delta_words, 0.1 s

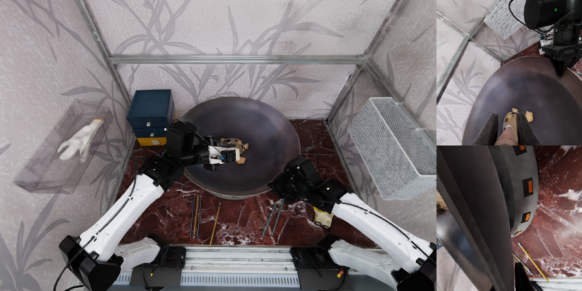R 200 718 341, -46 78 43, 36 61 -71, 6. L 38 519 373, 86 33 38, 7 67 -74, 19. Camera 881, -1 80 60, 100 1 0

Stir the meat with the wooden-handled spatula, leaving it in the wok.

R right 0 tipaway 0 close 6 L right 15 away 28 tipaway 9 ccw 6 tipleft 2 close 19
